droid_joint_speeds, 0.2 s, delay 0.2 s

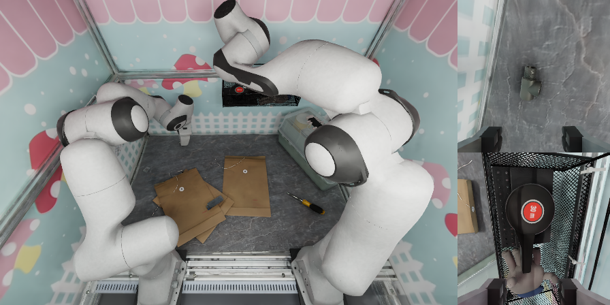R joints 47 14 -20 -84 -26 106 -7, 620 -52 493, 39 -35 -85, 91 0 41, 43. L joints 19 33 -23 -110 50 139 77, 639 319 112, 14 32 -94, -92 -31 -24, 49. Camera -127 37 887, 63 0 -78, 0 -100 -1

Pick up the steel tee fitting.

[0.00, -0.01, 0.00, -0.01, 0.00, 0.00, 0.01, 0.45, -0.24, 0.30, 0.15, 0.20, 0.48, -0.04, -0.14, 0.33]
